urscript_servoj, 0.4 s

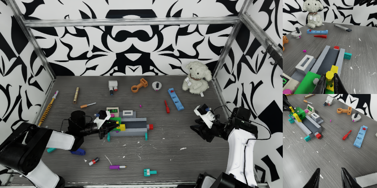R joints -30 62 48 -59 -52 -68, 244 -292 194, 56 58 -59, 73 -68 2, 36. L joints -16 95 25 51 50 16, 297 77 114, 34 -91 -24, -94 -35 -2, 11. Camera -130 -47 861, 64 -1 -77, -1 -100 0
servoj([-0.5319, 1.0762, 0.8410, -1.0233, -0.9050, -1.1866]) # right
rq_move(154) # right
servoj([-0.2764, 1.6546, 0.4345, 0.8886, 0.8728, 0.2803]) # left
rq_move(224) # left

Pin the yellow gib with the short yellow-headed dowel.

servoj([-0.2789, 1.6534, 0.4222, 0.8844, 0.8637, 0.2800]) # left
rq_move(255) # left
